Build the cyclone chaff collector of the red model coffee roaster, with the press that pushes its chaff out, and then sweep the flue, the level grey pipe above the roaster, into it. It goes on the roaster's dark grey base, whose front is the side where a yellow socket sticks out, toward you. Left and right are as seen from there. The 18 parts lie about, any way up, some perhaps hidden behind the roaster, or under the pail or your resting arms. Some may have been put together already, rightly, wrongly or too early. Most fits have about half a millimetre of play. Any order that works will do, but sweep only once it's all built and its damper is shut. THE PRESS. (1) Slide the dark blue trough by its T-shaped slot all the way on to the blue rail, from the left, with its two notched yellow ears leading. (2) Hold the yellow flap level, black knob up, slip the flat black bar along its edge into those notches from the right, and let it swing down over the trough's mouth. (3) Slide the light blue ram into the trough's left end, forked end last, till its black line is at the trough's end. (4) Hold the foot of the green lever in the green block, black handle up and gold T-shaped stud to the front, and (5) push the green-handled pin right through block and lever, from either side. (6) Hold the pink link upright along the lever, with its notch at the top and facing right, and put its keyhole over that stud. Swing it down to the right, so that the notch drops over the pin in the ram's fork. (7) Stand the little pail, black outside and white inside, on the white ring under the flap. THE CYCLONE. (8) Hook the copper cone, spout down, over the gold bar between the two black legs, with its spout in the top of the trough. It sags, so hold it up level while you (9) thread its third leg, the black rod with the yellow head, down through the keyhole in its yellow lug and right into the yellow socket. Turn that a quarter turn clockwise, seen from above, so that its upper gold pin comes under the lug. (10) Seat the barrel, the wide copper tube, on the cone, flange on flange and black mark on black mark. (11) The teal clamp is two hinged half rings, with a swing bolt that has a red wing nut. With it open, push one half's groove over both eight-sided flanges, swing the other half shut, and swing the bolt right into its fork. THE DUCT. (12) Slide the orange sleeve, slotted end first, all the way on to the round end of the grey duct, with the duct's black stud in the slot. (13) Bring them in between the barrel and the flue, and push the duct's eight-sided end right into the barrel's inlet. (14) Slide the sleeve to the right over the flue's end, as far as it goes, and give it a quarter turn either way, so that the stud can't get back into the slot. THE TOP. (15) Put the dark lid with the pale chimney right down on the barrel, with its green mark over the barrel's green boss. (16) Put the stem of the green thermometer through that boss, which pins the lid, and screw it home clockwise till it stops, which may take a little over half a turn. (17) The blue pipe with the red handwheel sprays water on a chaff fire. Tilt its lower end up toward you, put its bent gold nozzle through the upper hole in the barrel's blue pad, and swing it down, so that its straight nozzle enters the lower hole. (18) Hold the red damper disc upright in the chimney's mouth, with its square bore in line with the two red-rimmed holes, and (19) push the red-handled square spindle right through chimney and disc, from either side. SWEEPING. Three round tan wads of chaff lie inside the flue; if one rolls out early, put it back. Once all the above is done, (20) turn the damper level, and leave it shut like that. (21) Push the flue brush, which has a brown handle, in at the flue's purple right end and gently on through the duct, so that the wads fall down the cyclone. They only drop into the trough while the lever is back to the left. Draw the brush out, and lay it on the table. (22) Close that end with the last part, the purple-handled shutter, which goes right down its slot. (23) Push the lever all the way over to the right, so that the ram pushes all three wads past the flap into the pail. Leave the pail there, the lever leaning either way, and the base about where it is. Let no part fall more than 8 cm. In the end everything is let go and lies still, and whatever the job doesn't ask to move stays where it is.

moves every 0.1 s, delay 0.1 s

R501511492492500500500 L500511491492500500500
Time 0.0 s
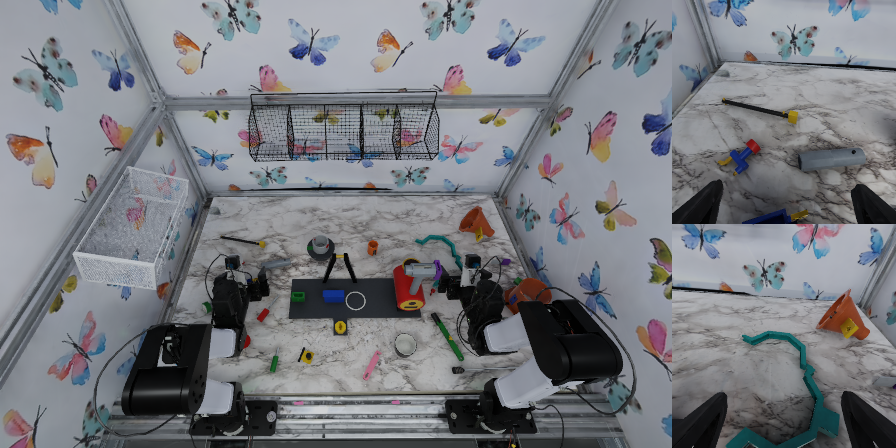C551 R587698371501527596600494501092 L434697368495532595600497506093

R502522484483499500500 L501521482483501499500
R502528479478499500500 L502527476478501499500
R503532476476499500500 L502530474476501499500
R503525476477499501500 L501520474477502499500
R504513477480500501500 L501507475479502499500
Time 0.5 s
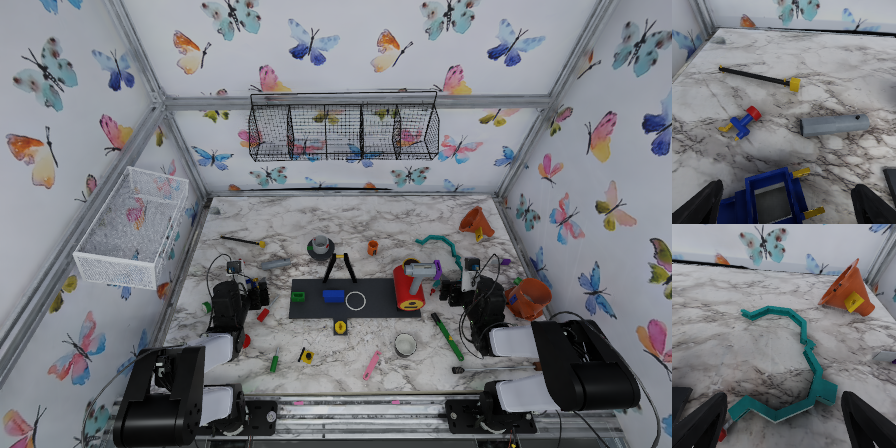C551 R588706365501547588600494503092 L434706360496553585600497507093

R504497479483500502500 L501490475482502499500
R504492479483499502500 L502485474482503499500
R504494474480499503500 L502489469479503499500
R504498469477499503500 L501492464476503499500
R503496464475499504500 L502490459474503499500
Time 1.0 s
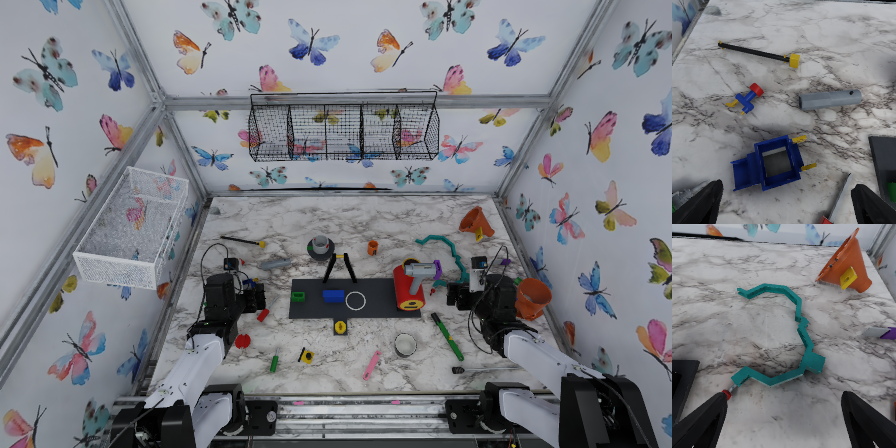C551 R591700359501558582600496502092 L434698354497565576600497506093

R504493462475499504500 L502485456473503499500
R504488459474498504500 L503481453472503498500
R504486457473498504500 L502479450471503498500
R503482454472498504500 L502474454473503498500
R503480451470498505500 L502469458475504499500
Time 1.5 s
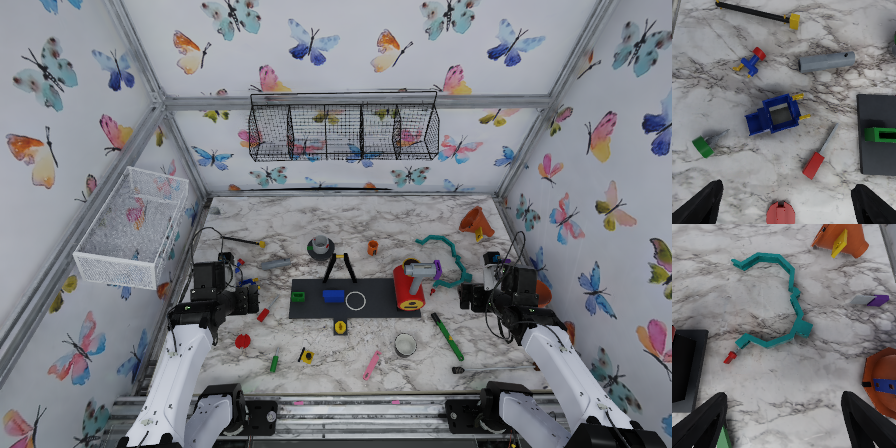C551 R595691348499578563600501500092 L434686341499584554600498504093

R505473456473498504500 L501468481486503500500
R507469462475498503500 L499469500497503500500
R505477475483497502500 L499482503
R502486485490497501500 L500490501
R499494491495497501500 L501494498
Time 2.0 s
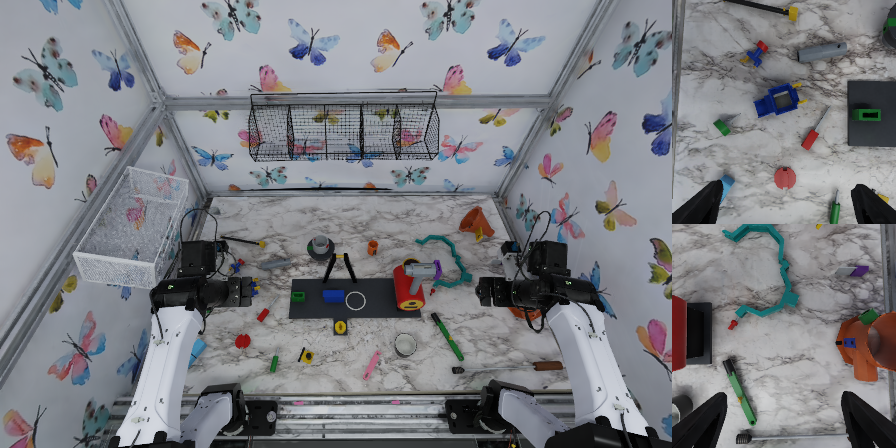C551 R599678340499589545600502499092 L434676340500588548600499502093

R499494497499498501500 L501495499
R501490503 L501494500
R502489505503499500500 L501494500
R502488506503498500500 L501494500
R502489507504499500500 L501497500
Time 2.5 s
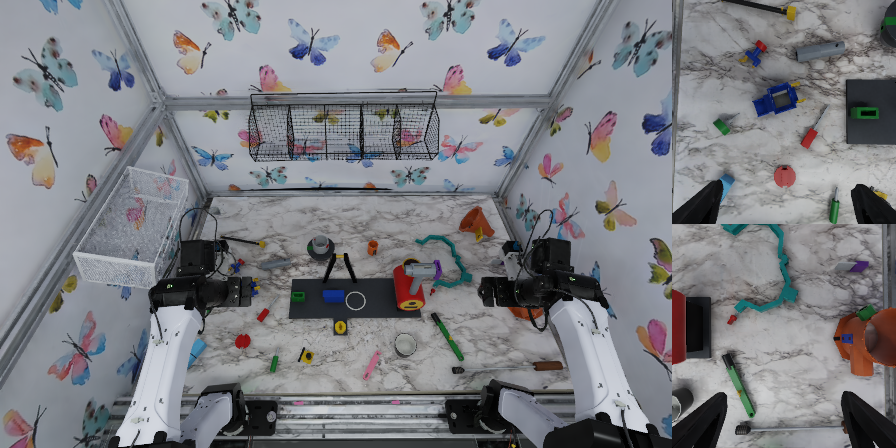C551 R599678340499590544600501500092 L434675340501588548600498501093

R502488507504499500500 L500499499
R500490506503499500500
R500491505503499500500
R500492505503499500500
R500492504503499500500
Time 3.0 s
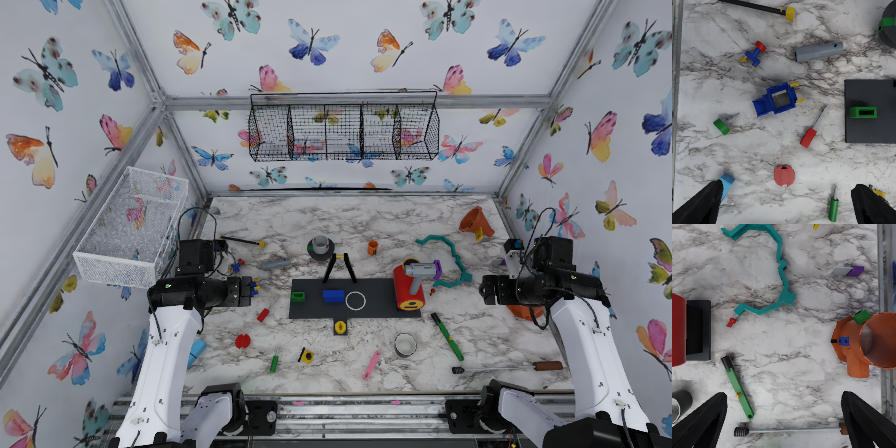C551 R600676341499589545600501500092 L434675340501588547600498501093

R500492504503499500500
R500493504
R499495502
R499498501
hold
hold
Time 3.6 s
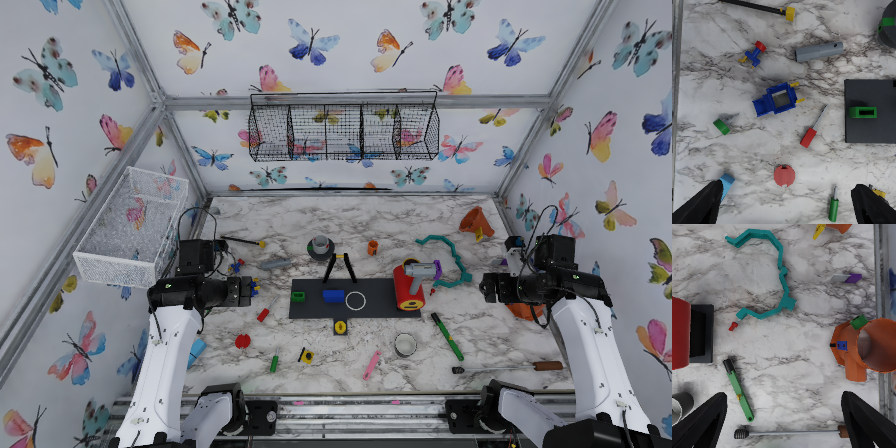C551 R600675342499588547600501501092 L434675340501588547600498501093

R491505489498492501479
R483511478496485501479
R481513474495485501489
R477521465493481500500
R474526461491477499500
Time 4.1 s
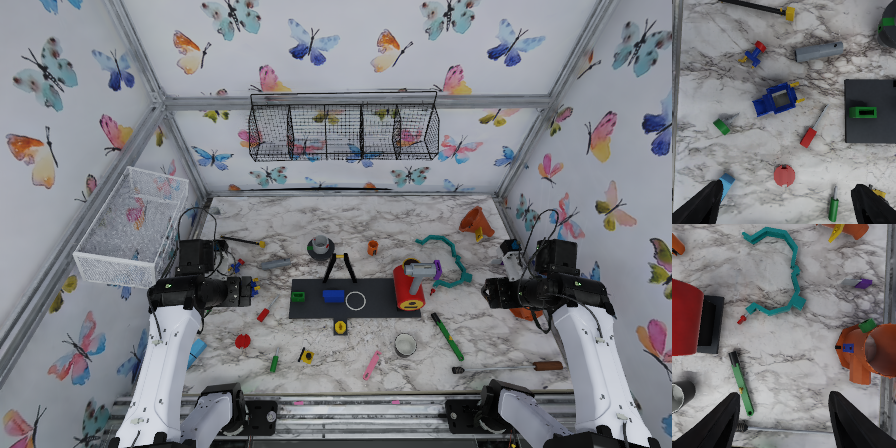C551 R597675339494587548599500511072 L434675340501588547600498501093

R472529459491473497500
R470529459492471497500
R471528463492471496500
R471528466493471496500
R471527471493472496500
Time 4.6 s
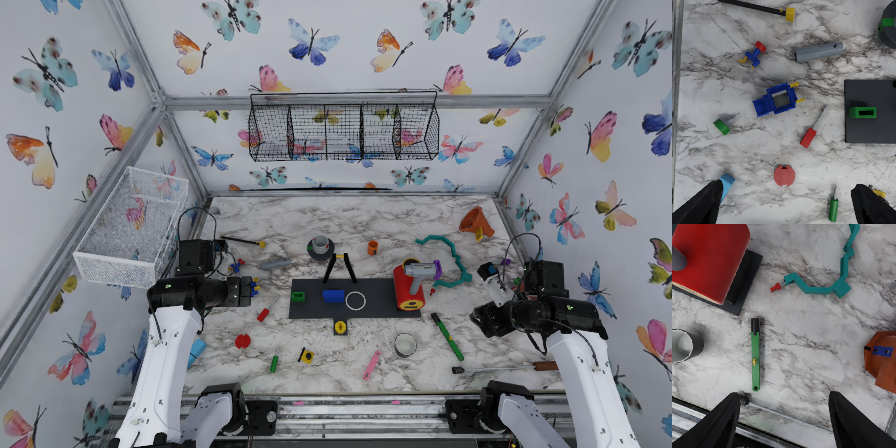C551 R587681328485590542591496542072 L434675340501588548600498501093

R472527474493473496500
R471526478494473496500
R470525481495474495500
R469524486497474496500
R469523491498475496500
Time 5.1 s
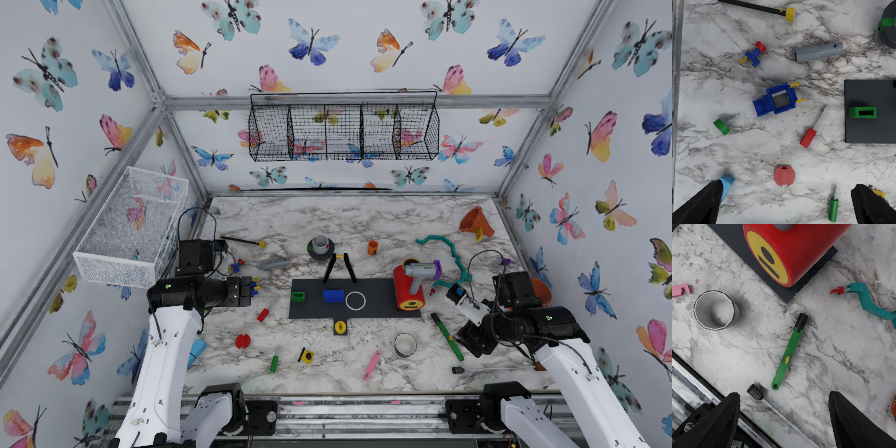C551 R573689320473591530565494576072 L434675340501588548600498501093

R469524495498476495500
R467525497497476495500
R468526498496476495500
R470526498496478494500
R481520497497484495500
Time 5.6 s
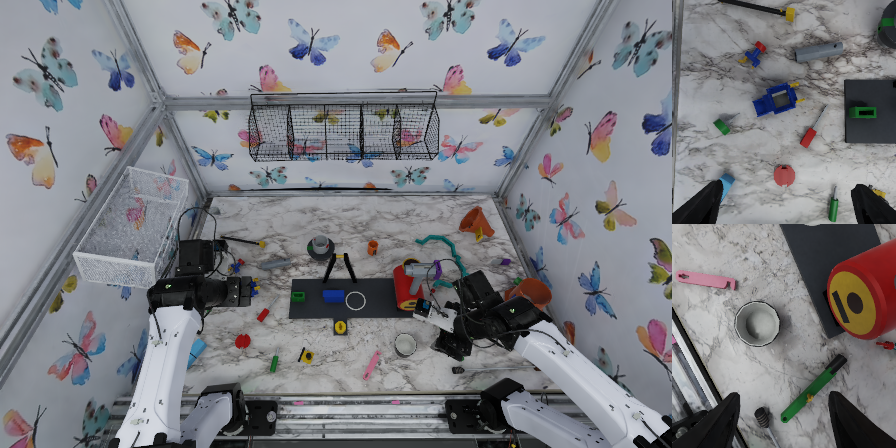C551 R558696320469594516535496594072 L434675340501588548600498501093

R483518496498485495500
R486515497498486496500
R485516496497485495500
R489512497497488496500
R490507498498490497500
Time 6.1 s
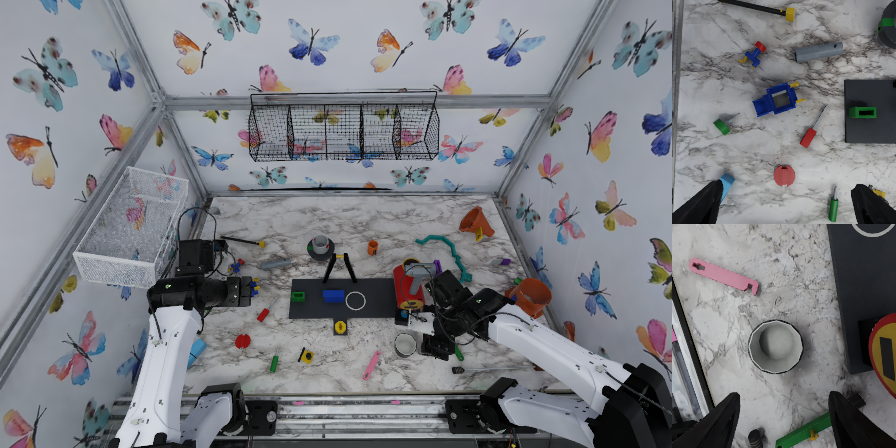C551 R552702319471595507519498598072 L434675340501588548600498501093

R491506498499491498500
R491507496498491497500
R493508495497491497500
R493507496497492497500
R494507496497492497500
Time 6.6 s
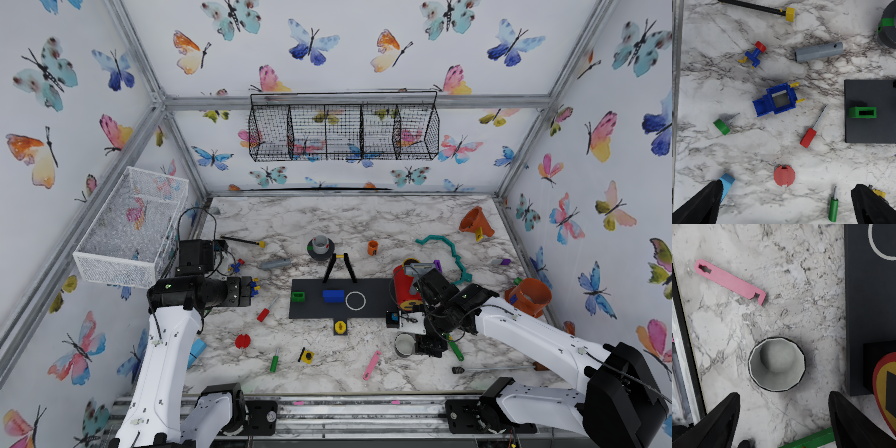C551 R548703320472596504508498600072 L434675340501588548600498501093

R495506494497494498500
R498505493497495498500
R499505492497496498500
R500504492497497498500
R500504492497497498500
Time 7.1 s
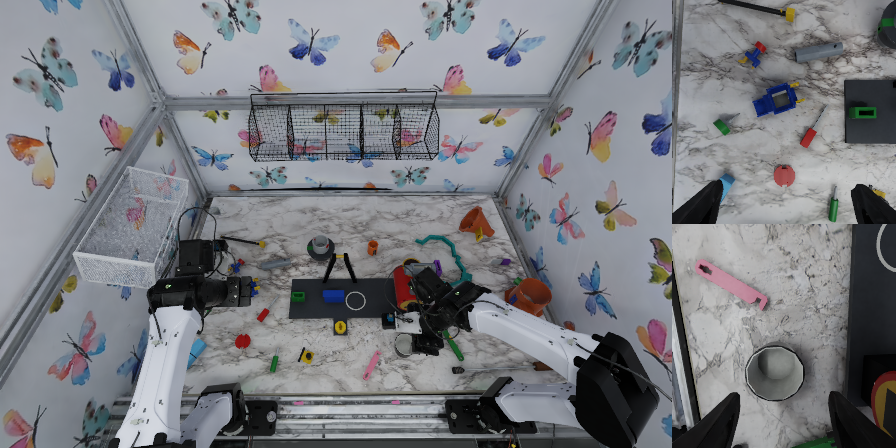C551 R546704321473596502503498600072 L434675340501588548600498501093

R501503493497498498500
R501503493497498498500
R502503493497499498500
R502503494497499498500
R502502496
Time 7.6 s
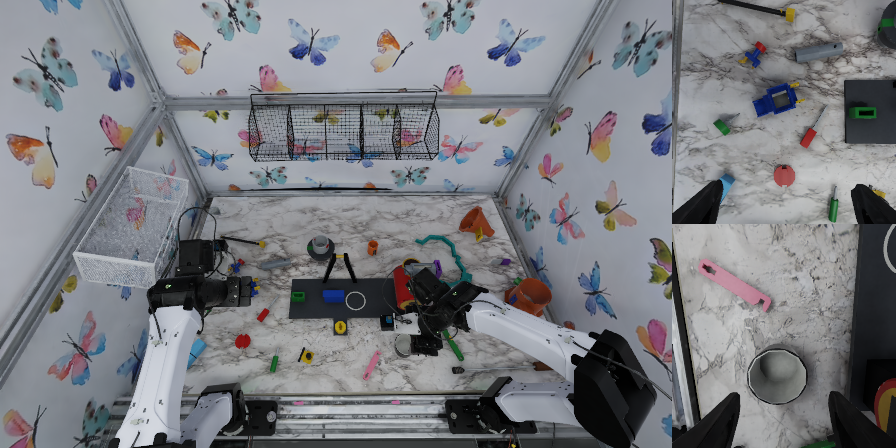C551 R546705320473596501501499600072 L434675340501588548600498501093

R502501497
R501500498
hold
hold
hold
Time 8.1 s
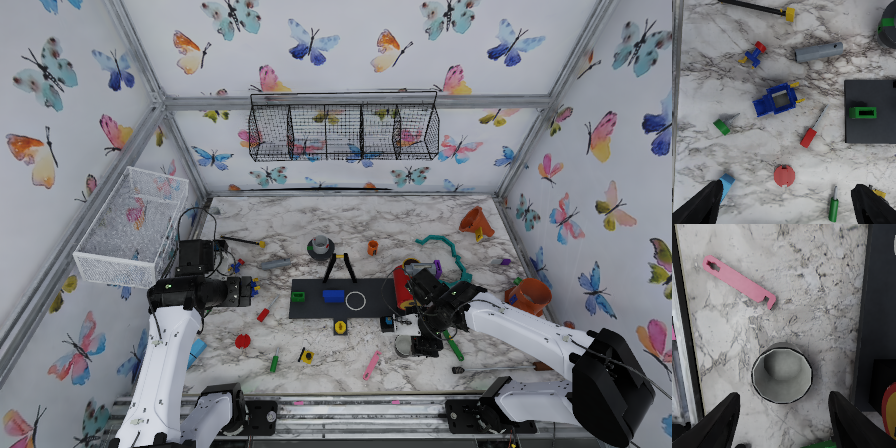C551 R546705319474597499501501600072 L434675340501588548600498501093

R498502502501500501500
R497504504503500501500
R495506505504500502500
R496506504503500501500
R499510503
R501513500
R502514499
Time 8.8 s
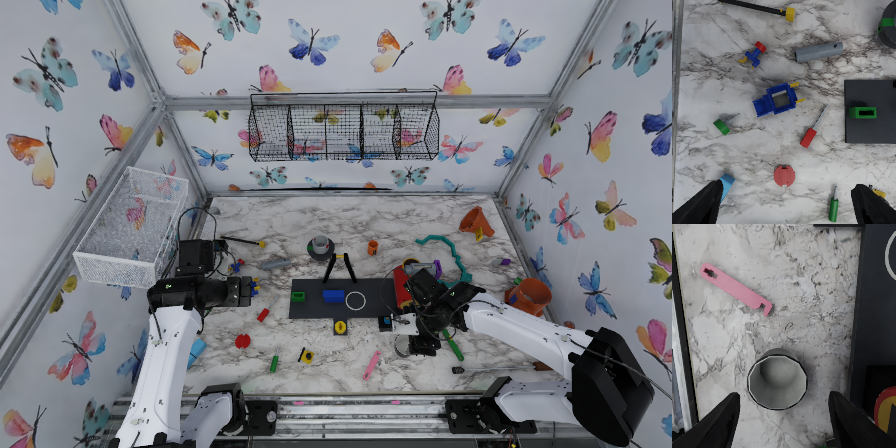C551 R545706320473596501499499600072 L434675340501588548600498501093

R501515498
R501514499
R501514499
R502514499
R502515499
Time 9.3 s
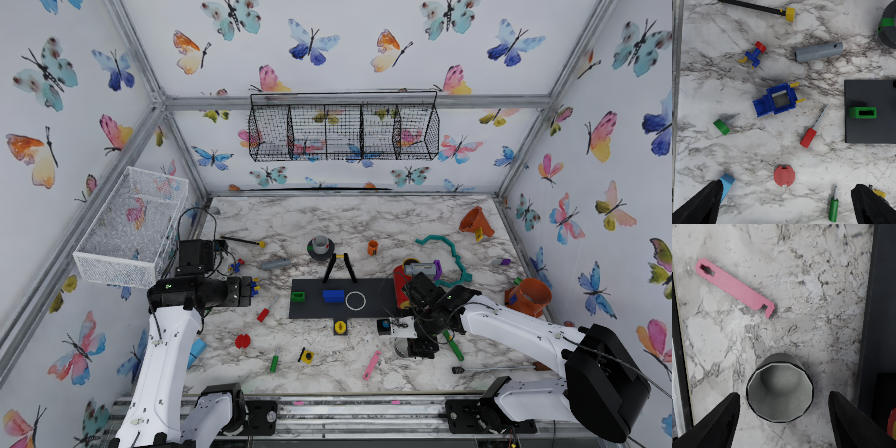C551 R544709319473596501498499600072 L434675340501588548600498501093

R502514499500502498500
R502514499
R502514500
R503514500
R504514499500502498500
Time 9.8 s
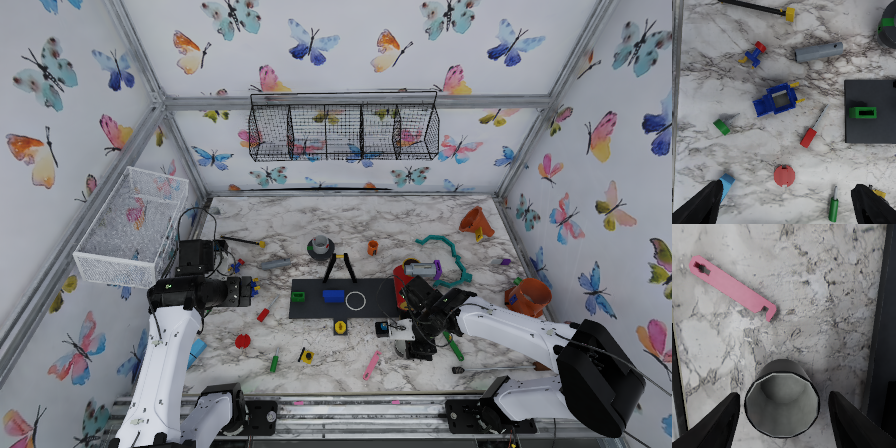C551 R544712319473596500498500600072 L434675340501588548600498501093

R504513498
R504511498
R504509498
R504507499
R504507500
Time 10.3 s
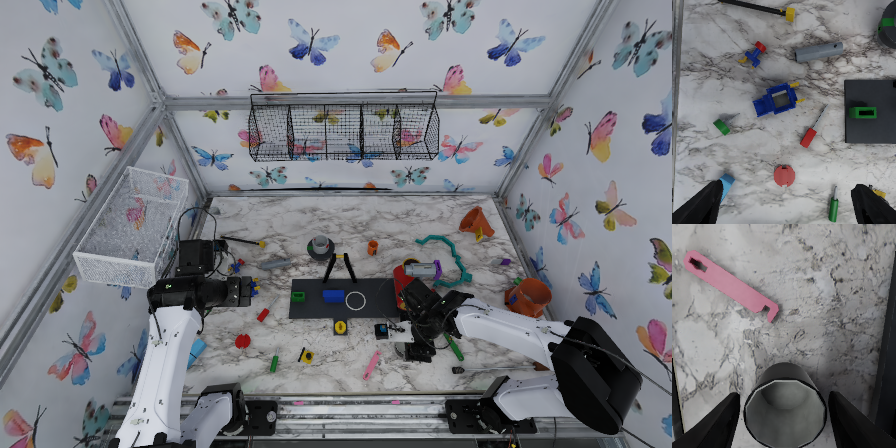C551 R543714319473596500498500600072 L434675340501588548600498501093

R505507500
R505507500
R505506500
R503504501
R502502501
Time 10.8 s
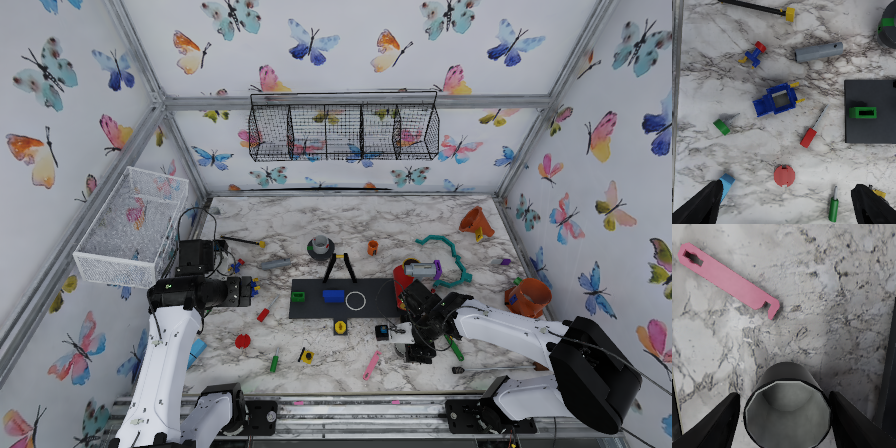C551 R544715318474597500499500600072 L434675340501588548600498501093

hold
hold
hold
R500499500500500500472
R500499500500500500472
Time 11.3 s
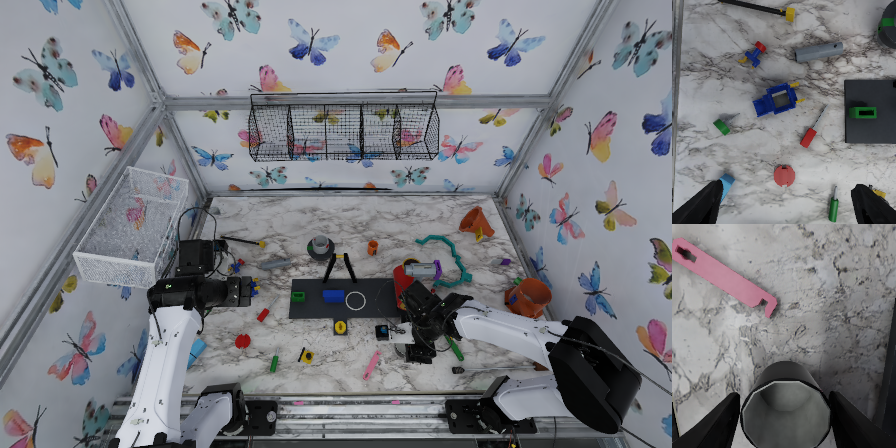C551 R545715318475597501500499600065 L434675340501588548600498501093

R500499500500500500486
R500499500499500500489
R500499500499500500489
R499499499499499500489
hold
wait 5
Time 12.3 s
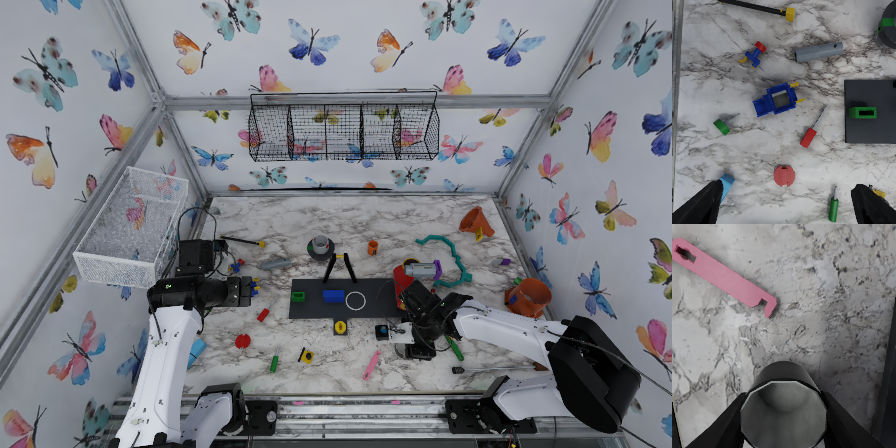C551 R545715318475597500500500600057 L434675340501588548600498501093

hold
hold
R504489494498500498490
R510478488495500496490
R506473493497500498490
R501472498500500501490
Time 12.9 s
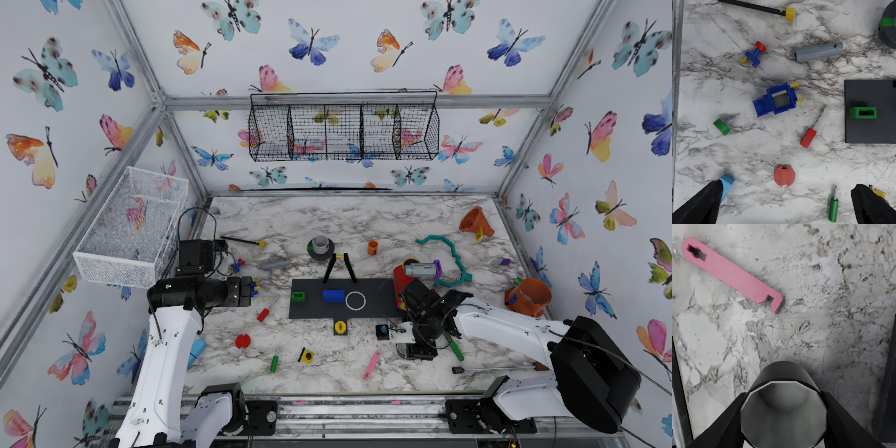C551 R545713317477597498500502600057 L434675340501588548600498501093

R493479494500498501490
R488485489499497501490
R483486490
R481486494498500499490
R475486506498503497490
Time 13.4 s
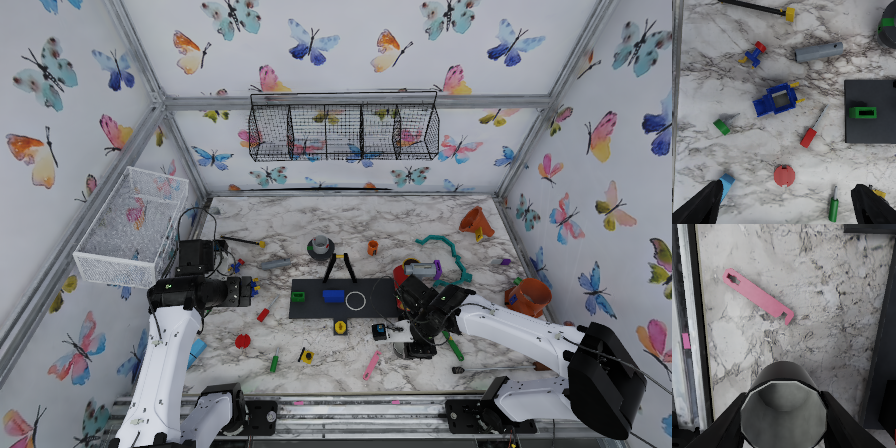C551 R541705315476597496495503600057 L434675340501588548600498501093

R470486515497505496490
R471488519498507495490
R473492523499506496490
R474496525500505497490
R474499528501504497490
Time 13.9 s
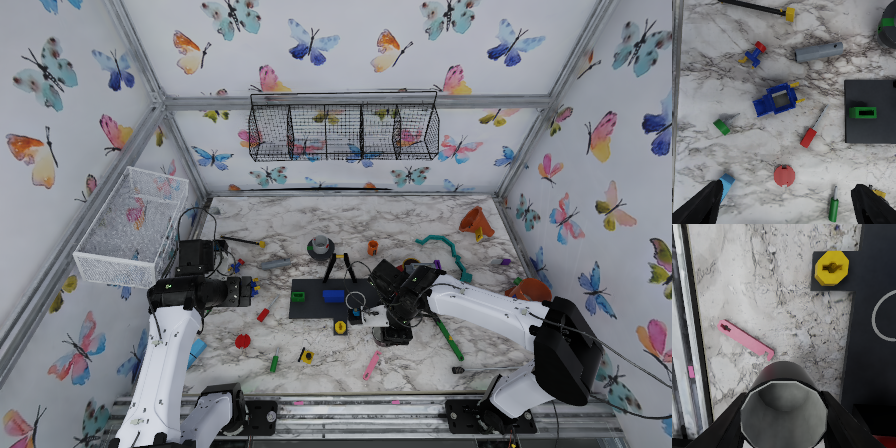C551 R526700323478597493498506600057 L434675340501588548600498501093

R481500522501503497490
R483502526502502498490
R485504529502501499490
R482507536503500500490
R487507530503500501490
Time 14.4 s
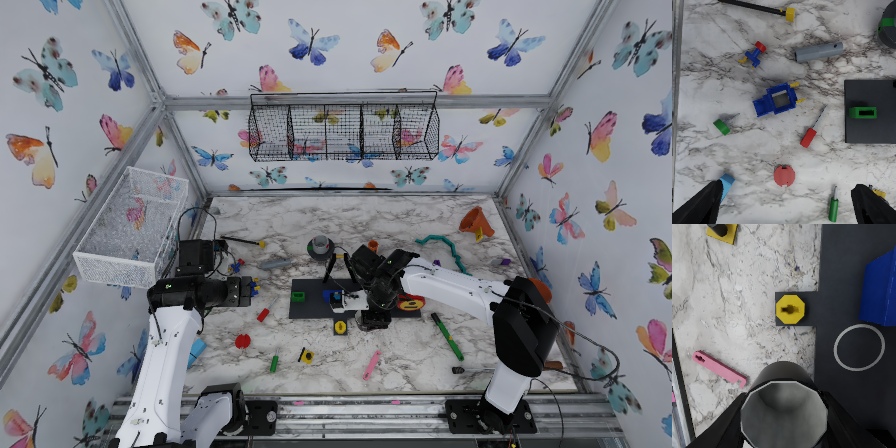C551 R517701333478597494500506600057 L434675340501588548600498501093

R492508531504500502490
R495507530504500502490
R495506530505500503490
R495507528505500503490
R496507523504499503490
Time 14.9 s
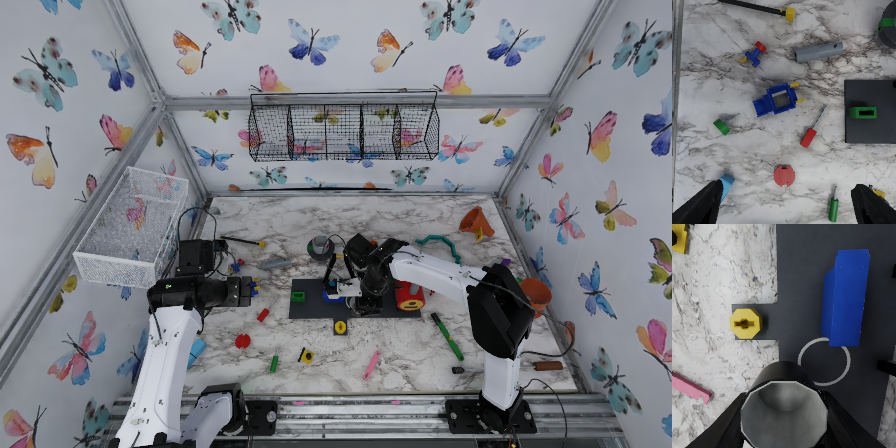C551 R515705343478597496500505600057 L434675340501588548600498501093

R495507522504499502490
R495506519503500502490
R496505516503500502490
R497504514503500502490
R497504514503500502490
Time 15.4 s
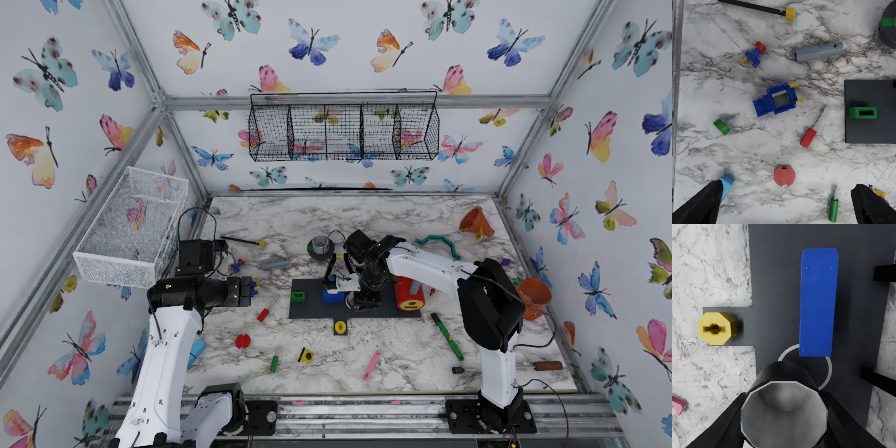C551 R514708349477597497499503600057 L434675340501588548600498501093

R497504514503500502490
R496505514503501502490
R497503512
R497501510
R498500508
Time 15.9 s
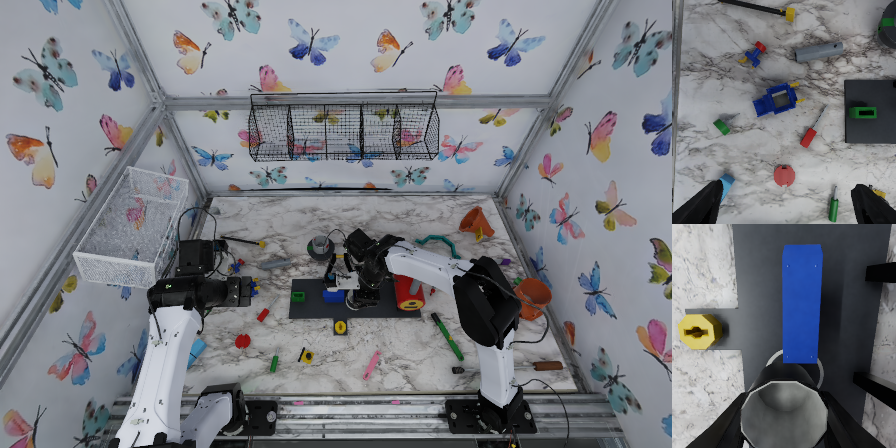C551 R513710351476597498500502600056 L434675340501588548600498501093

R498499508
R498500507
R499500507
R499500506
R499500504
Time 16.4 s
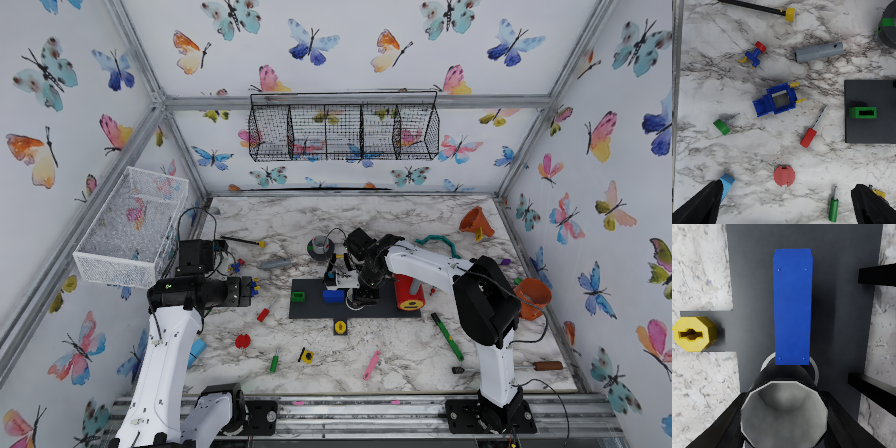C551 R513710352475597499500501600056 L434675340501588548600498501093

R499500502
hold
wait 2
R500503501
R499506502
R499506502
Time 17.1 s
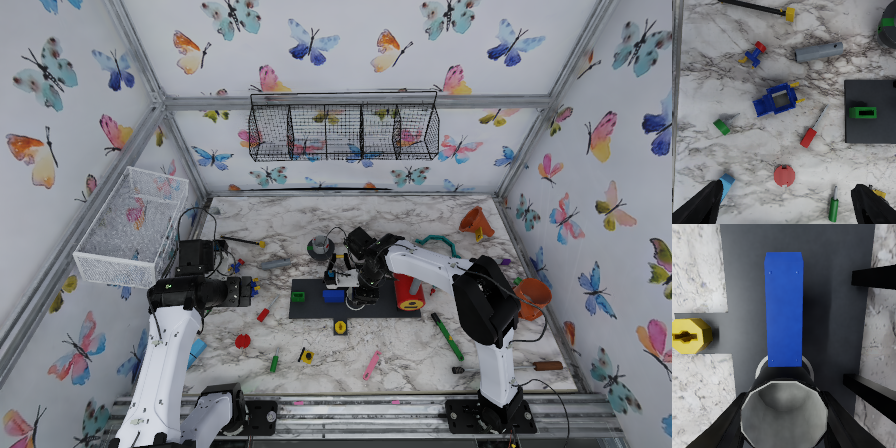C551 R513710353475597500500500600056 L434675340501588548600498501093

R500507501
R501507500
R501507499
R503507498
R504508496
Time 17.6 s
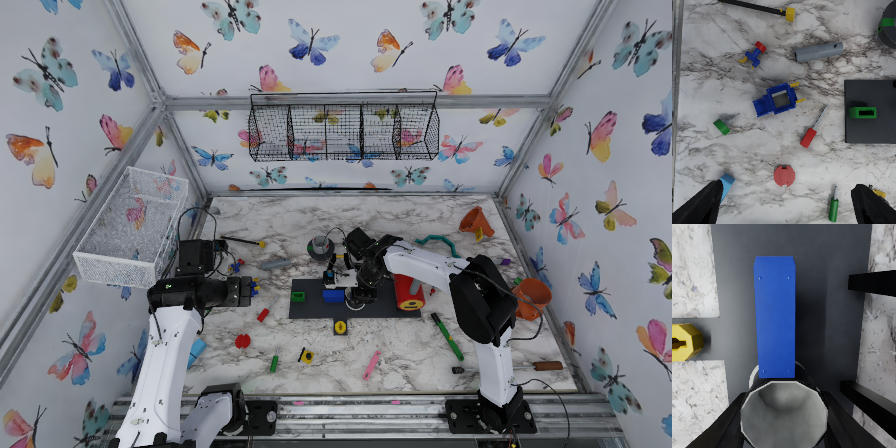C551 R511711354473596501500499600056 L434675340501588548600498501093

R505508495
R506508494498500497490
R506508494498500497490
R506508494498500497490
R505507495
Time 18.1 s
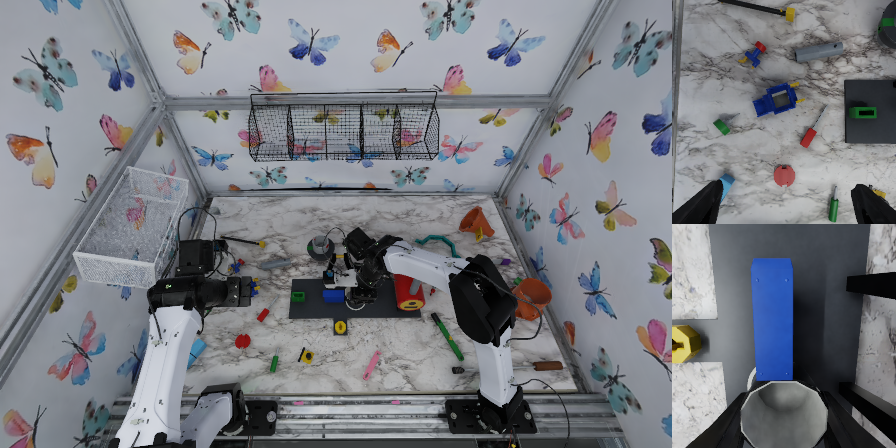C551 R511712354473596501500499600056 L434675340501588548600498501093

R504505496
R502502498
hold
hold
hold
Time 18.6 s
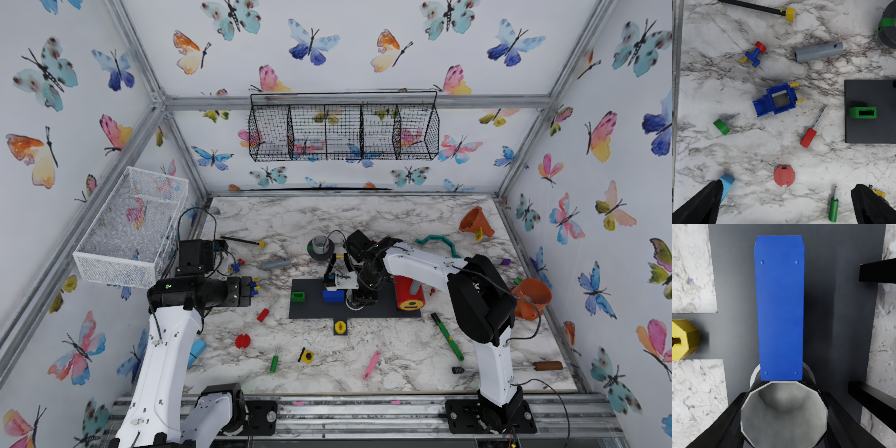C551 R513713353475597500500500600056 L434675340501588548600498501093

R500500499500500500514
R500499500500500500509
R500499500500500500506
hold
hold
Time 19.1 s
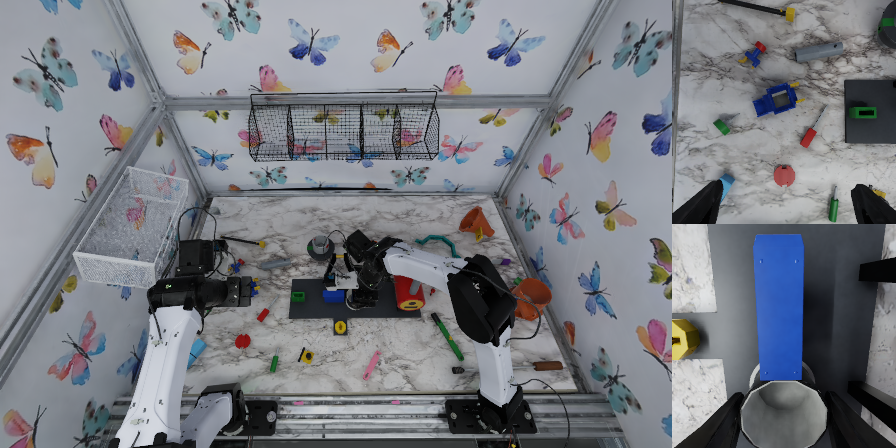C551 R513713353475597500500500600065 L434675340501588548600498501093

hold
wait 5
R507490495498500499500 L501505506498508502470
R515481490495500496500 L502511512496516503470
R517472490496501496500 L501517516494522505484
R515461495 L500518517493525506500
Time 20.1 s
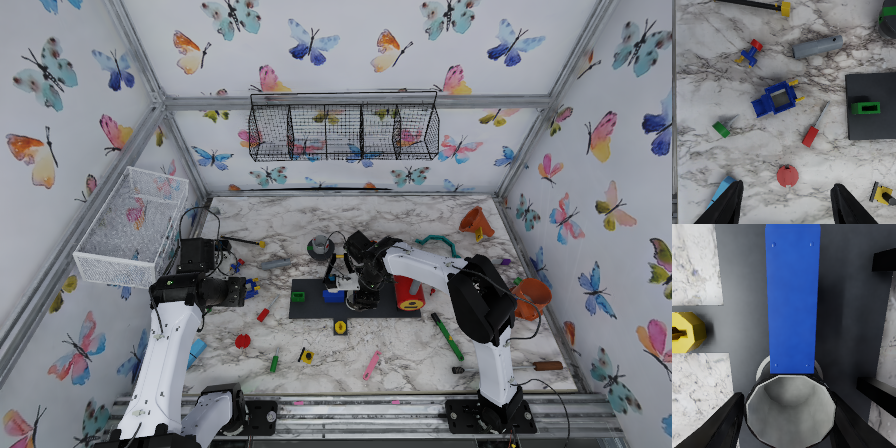C551 R515713351478598497500503600065 L434678341503590544600500494063

R512449500502505500500 L501514517495526507500
R509442503505508501500 L501510516495525506500
R507447503505509501500 L501505515498521505500
R509448501505511501500 L500503515498520504500
R510449500505512500500 L500505513497519504500
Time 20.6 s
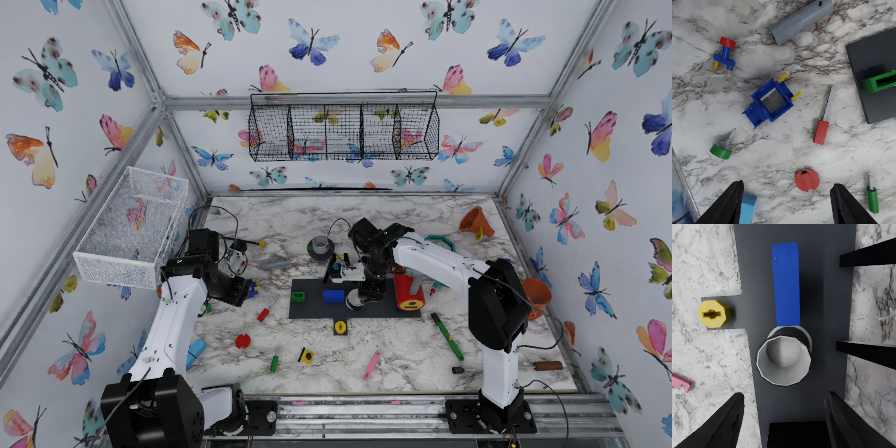C551 R518699352479598500506501600065 L433685345506594533594506467063

R510446499505513501500 L500506514496519504500
R507457499505510501500 L501504509497514502500
R510456499505510502500 L501504509497514503500
R514455499506511502500 L501505509497515503500
R516448501507513503500 L500507511495517504500
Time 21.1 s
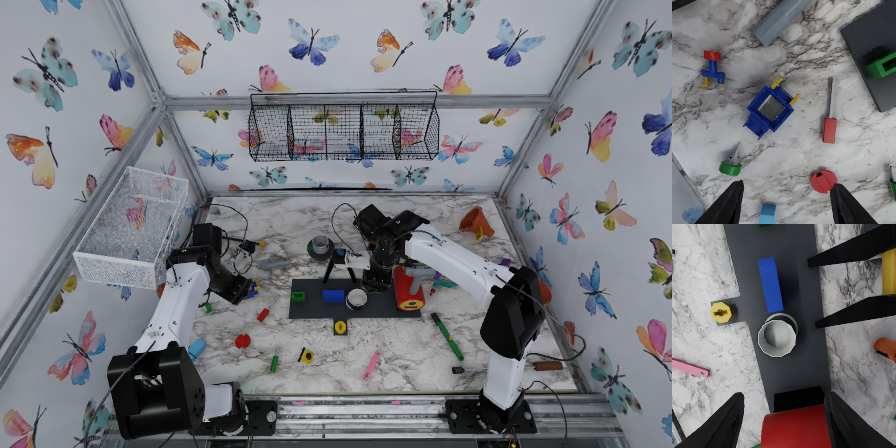C551 R521684352480598507519496598065 L433689349507596526585508449063

R512455500507510504500 L501506508496514503500
R516455501508511505500 L500506508496514503500
R521457502508513505500 L500506508495516504500
R525453504508515505500 L499509510494517505500
R529450505509517506500 L500511509493519505500
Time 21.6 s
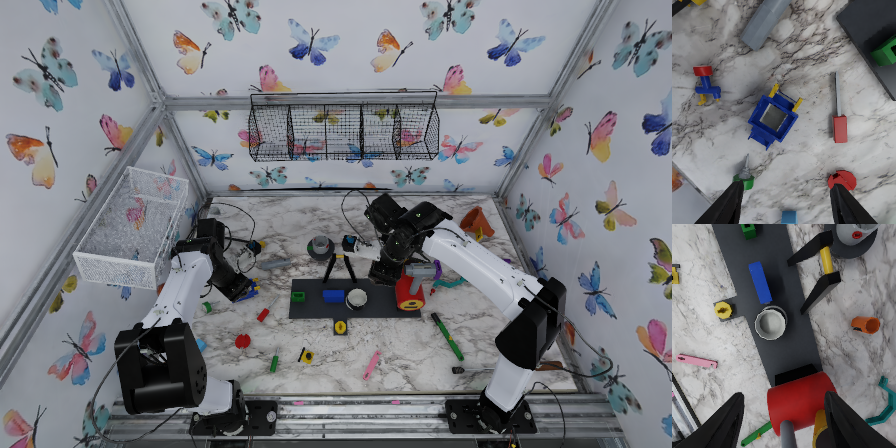C551 R525672352479596516530491595065 L432692352506598521576509436063

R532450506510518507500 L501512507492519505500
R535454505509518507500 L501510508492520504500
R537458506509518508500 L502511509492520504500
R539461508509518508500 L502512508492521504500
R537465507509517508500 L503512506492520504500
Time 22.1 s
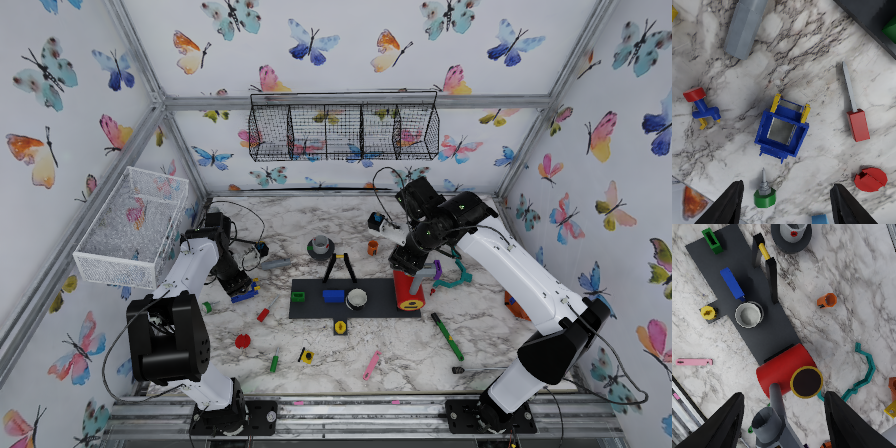C551 R539656355477592531552485584065 L431698357504599512558508419063

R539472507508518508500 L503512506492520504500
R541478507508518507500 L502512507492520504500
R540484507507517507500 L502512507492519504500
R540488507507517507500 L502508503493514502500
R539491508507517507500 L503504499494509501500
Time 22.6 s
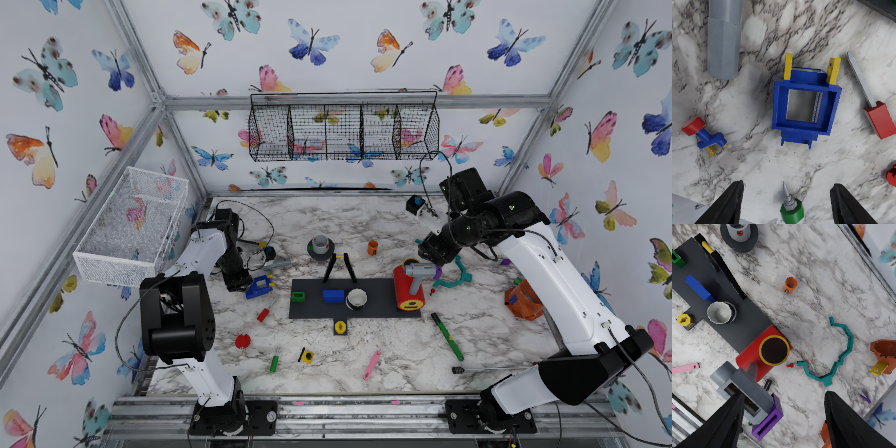C551 R555650357480589541569484571065 L431702361500600507541506409063

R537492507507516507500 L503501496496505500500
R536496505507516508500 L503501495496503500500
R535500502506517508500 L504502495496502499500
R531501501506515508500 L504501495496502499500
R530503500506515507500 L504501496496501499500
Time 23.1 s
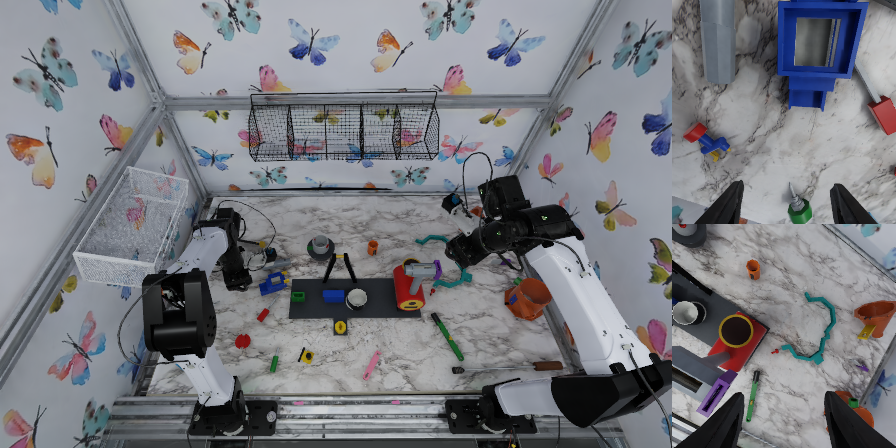C551 R572653356486588546584486552065 L430702362499600506536505407063

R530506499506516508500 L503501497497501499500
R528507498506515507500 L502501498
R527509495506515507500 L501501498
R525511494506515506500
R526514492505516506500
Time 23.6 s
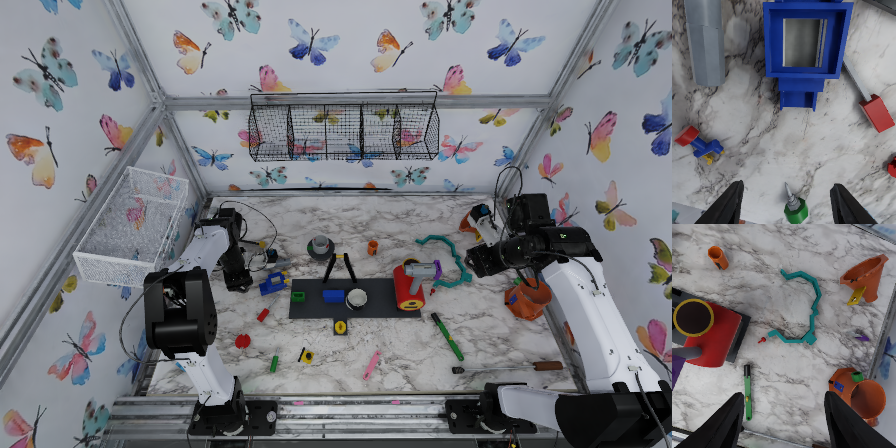C551 R586660353492588547594491533065 L431702361500600502535502406063

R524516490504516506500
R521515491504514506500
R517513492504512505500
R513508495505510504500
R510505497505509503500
